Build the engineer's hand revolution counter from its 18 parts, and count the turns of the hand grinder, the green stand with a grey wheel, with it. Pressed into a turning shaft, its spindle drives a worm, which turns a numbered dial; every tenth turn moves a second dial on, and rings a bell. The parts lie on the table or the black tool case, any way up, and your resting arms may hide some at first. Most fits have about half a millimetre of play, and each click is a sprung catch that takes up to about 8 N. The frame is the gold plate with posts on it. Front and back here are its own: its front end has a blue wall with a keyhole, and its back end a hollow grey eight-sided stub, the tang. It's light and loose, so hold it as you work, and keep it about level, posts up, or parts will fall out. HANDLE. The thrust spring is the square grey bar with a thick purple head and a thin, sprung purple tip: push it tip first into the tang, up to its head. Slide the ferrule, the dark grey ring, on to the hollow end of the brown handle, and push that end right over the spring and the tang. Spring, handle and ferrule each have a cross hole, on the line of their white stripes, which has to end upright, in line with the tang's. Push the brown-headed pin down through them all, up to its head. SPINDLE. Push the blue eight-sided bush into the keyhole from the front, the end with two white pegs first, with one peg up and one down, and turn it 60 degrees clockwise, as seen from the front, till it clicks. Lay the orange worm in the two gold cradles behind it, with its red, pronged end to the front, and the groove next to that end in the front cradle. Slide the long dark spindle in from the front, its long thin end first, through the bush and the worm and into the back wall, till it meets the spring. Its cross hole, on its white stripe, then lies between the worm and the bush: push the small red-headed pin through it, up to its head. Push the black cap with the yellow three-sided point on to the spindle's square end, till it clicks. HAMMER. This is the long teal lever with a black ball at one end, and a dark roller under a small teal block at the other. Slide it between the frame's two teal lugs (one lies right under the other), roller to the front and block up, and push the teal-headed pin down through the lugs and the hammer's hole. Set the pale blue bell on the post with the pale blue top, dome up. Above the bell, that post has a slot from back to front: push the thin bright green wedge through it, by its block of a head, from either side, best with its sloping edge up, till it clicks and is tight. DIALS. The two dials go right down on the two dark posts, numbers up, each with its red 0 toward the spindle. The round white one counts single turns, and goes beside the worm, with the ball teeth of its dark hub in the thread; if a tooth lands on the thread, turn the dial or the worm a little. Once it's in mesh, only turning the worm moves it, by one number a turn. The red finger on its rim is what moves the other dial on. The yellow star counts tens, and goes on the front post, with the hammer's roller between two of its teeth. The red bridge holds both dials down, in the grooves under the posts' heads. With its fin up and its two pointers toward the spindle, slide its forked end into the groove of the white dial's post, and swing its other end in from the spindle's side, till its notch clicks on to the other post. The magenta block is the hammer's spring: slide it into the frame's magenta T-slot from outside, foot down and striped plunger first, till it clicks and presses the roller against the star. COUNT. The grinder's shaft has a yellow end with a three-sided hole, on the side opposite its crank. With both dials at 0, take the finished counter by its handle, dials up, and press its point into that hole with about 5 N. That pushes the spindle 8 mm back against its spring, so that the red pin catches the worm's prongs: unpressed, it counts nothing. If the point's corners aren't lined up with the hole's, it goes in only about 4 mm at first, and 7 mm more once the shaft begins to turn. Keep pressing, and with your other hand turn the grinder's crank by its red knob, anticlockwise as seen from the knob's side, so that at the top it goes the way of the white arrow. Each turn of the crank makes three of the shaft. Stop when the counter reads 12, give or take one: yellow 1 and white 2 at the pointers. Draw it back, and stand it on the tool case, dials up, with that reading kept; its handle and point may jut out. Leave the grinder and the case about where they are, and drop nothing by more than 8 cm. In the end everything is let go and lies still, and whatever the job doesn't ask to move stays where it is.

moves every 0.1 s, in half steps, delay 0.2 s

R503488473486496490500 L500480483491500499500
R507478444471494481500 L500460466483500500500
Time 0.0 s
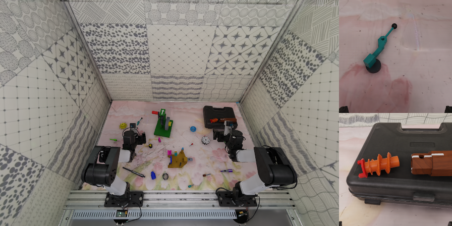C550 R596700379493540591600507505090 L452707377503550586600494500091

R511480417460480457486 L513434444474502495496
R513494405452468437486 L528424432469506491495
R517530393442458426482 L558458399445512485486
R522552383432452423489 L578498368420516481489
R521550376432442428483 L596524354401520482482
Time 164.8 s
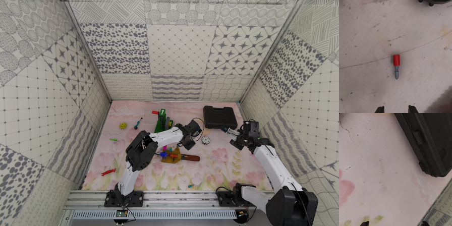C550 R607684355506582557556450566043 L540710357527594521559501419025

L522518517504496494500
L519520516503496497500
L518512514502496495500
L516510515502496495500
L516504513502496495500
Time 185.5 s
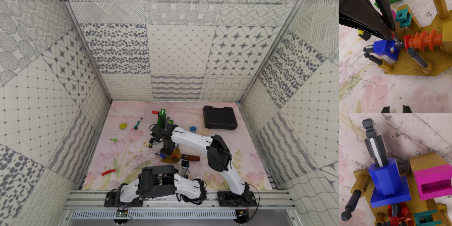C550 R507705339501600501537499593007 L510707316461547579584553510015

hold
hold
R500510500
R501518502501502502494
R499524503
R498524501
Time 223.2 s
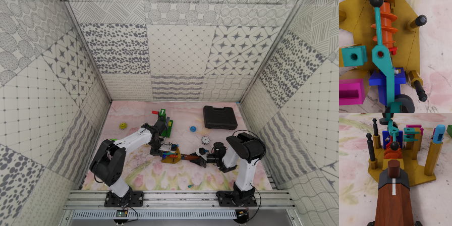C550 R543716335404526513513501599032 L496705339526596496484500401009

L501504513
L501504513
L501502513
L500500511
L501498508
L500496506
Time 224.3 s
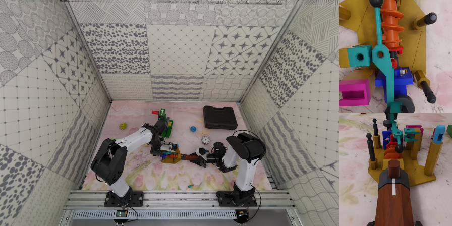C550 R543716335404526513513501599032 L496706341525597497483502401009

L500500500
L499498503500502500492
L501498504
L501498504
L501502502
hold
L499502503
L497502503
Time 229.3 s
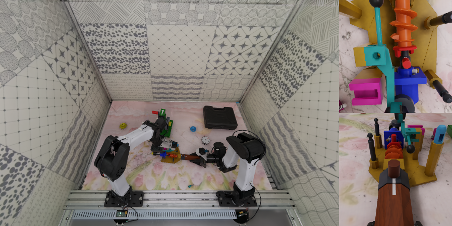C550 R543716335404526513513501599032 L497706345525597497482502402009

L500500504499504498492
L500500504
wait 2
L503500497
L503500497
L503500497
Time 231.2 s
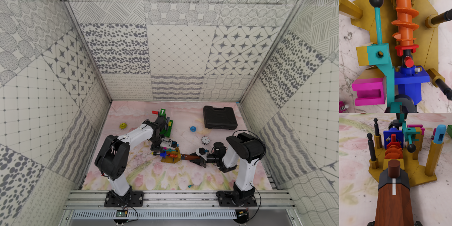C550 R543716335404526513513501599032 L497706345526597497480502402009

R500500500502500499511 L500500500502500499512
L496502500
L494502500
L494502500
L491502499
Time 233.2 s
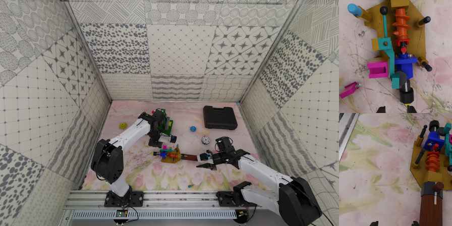C550 R548695316421561496486488598027 L495690345527596496481502402022

R537562450492496445500 L498492505
R524558480496502467500 L497496503
R520556497497508482500
R519562495494506485500
R514546497494506489500
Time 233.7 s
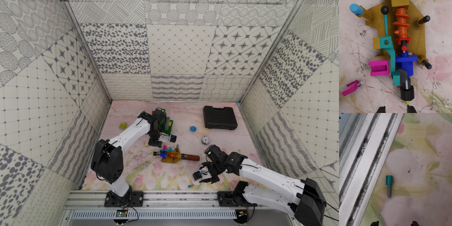C550 R550699300448584485466496594026 L495689345526596497480502402022

R509526501497506493500
R505512502498504494500
R506510500498504494500
R507510497497504493500
R507512497495504493500
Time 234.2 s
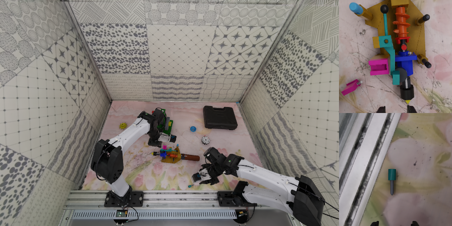C550 R551705300450585485467497594026 L495689345526596497480502402022

R507510497495504493500
R507508497496502495500
R505506496
R505504496
R503502497
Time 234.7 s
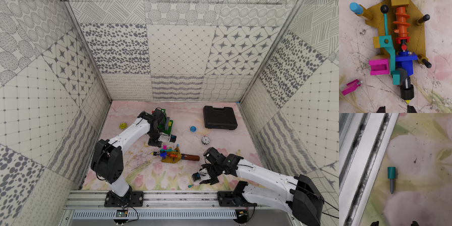C550 R551705300451586485469499595026 L495689345526596497480502402022

hold
hold
hold
hold
hold
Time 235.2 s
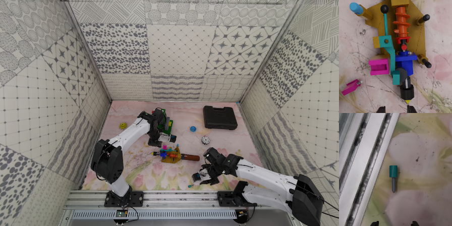C550 R552706300452586484469500595026 L495689345526596497480502402022

hold
R485516495
R473532491502496499500
R474530493
R472530500
R469524508507504506500
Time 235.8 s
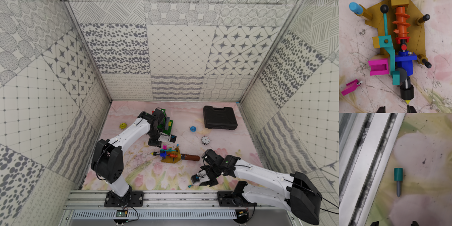C550 R551709298455587482467502594026 L495689345526596496480502402022

R470528505505502507500
R472524506504502505500
R473518508505504507500
R475514507505502507500
R481512505505502507500
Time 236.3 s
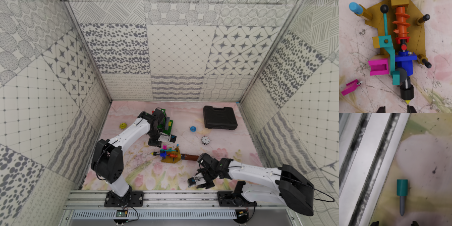C550 R547715297456588481467503594026 L495689345526596496480502402022

R482512505504502505500
R482512505504502505500
R482512503504502505500
R484508504504502505500
R487504505504502505500
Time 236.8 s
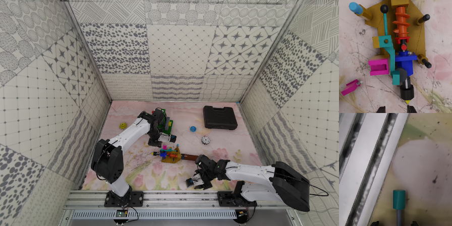C550 R545718296455587482467502594026 L495689345526596496480502402022

R489500506504502505500
R493500505
R495500504
R495500504
R494500502
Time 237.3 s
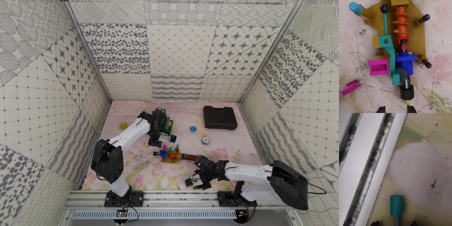C550 R544719297454587483468501595026 L495689345526596496480502402022

hold
hold
hold
R502500499500500500474
R502500499500498500474
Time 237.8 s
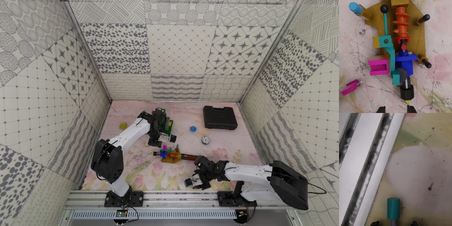C550 R543719297452587484468500595026 L495689345526596496480502402022

R503502501500500500491
hold
hold
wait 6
R501478502 L515486499493468481500
R500456506503502501497 L529472498484436463500
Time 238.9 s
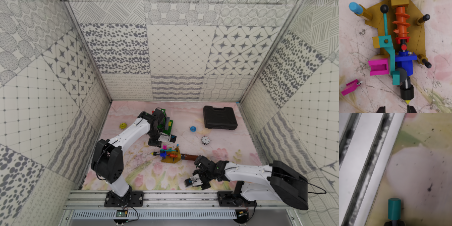C550 R543719297452586484468499595004 L495689345526596496480502402022

R483428541515510516497 L535462495477416451500
R459404582528518534497 L539452490473412446500
R443390616537526546497 L542444493469414441500
R437384631543528552497 L542444493464416439500
R433376639547528557497 L542446493458422439500
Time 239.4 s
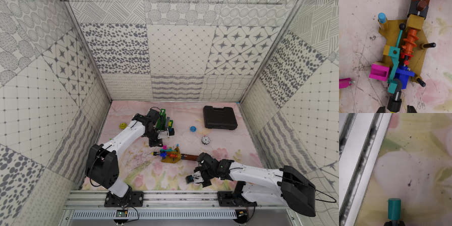C550 R542712302445583492474492596004 L497685345544590501518492402022

R431364644553530561497 L540446493455428438500
R433360643553530561497 L538448494456440442500
R436356640551530560497 L534450494460448447500
R444372622544526554497 L530454495465460453500
R453384606537524546497 L526458496469468458500
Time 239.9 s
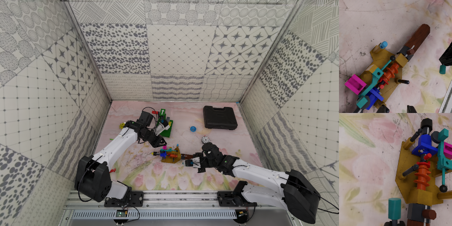C550 R534698324426564522497464593004 L501679343568573507554458427022

R460396586532520539497 L523464498476474464500
R467404577529518536497 L520468497479480467500
R472412568525516531497 L518468495480484471500
R477420562521514528497 L518466497483484472500
R481428550519510523497 L516470496484486474500
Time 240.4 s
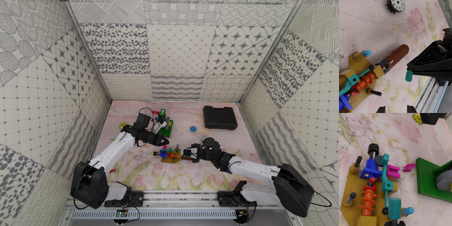C550 R528689337420546538514452586004 L505675342579561509556434450022

R483434541516508520497 L512474493486488475500
R486442531513506517497 L511478494493494481500
R489446528512506515497 L507482495499498485500
R490448525510506515497 L506484498503500490500
R490450525509506514497 L506486498505500492500
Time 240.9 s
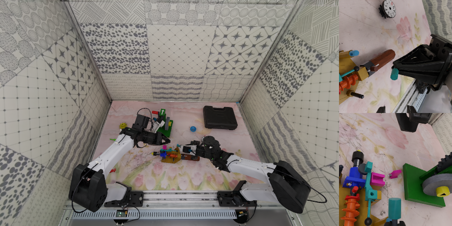C550 R527686341419540543519448584004 L506672342584554509553423464022

R491456521509506512497 L503488497506502493500
R495472515505504509497 L503488497508502493500
R498490505 L503490497507502495500
L502494499505502496500
R500504500 L503496501
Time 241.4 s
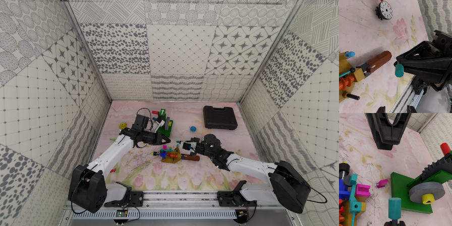C550 R525680344418532547524446581004 L507671342585552509551422464022

R501504497
R501504497
R501504497
R501504497
R501504497
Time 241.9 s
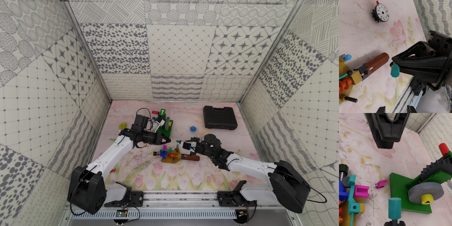C550 R525679345418532547525446580004 L507670342586550510550422462022

hold
R501504497
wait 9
L518512508499502503512
L535520514499504503512
L532516518501502502506
L537510518
L533502520506496500500
L535504519506496498500
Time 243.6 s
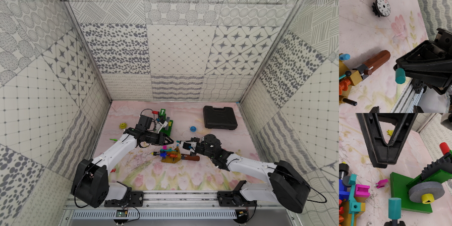C550 R525680344418532547525446581004 L511674342586551505549421463034

L531510518504494499500
L525510516504494500500
L523508515504494500500
L520504514504494500500
L518506513503494501500
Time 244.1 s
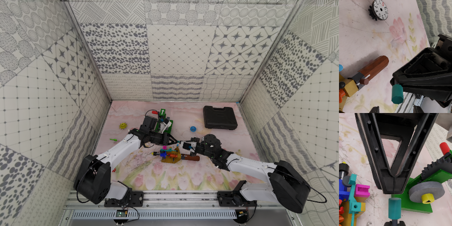C550 R525680344418532547525446581004 L516676343586551506549422462034

L518508513
L519508512
L515506511
L508502510
L504500509
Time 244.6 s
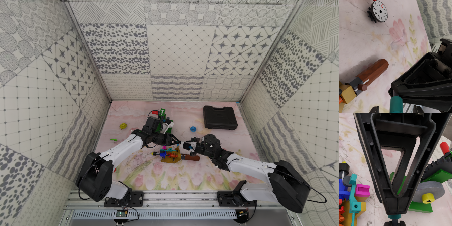C550 R525680344418532547525446581004 L519677344586551506549422462034

L504500509
L504500509
L503500507
L503500507
L503500503
